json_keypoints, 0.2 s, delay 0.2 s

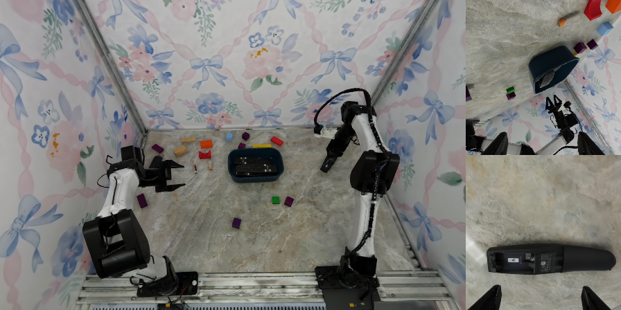R 490 -383 92, 12 5 -99, 80 -59 7, 65. L 332 264 177, 38 -70 -60, 87 6 48, 62. Camera -118 68 882, 61 0 -80, -3 -100 -2
{"right": {"points": [474.6, -389.4, 211.3, 455.3, -357.6, 89.5, 523.8, -408.1, 95.4]}, "left": {"points": [285.9, 348.1, 250.0, 367.8, 267.0, 197.2, 296.1, 261.8, 157.7]}}

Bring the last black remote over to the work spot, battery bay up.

{"right": {"points": [475.0, -406.4, 201.0, 470.7, -359.9, 82.3, 507.5, -437.9, 81.8]}, "left": {"points": [285.9, 348.2, 250.1, 367.8, 267.0, 197.4, 296.4, 261.8, 157.8]}}
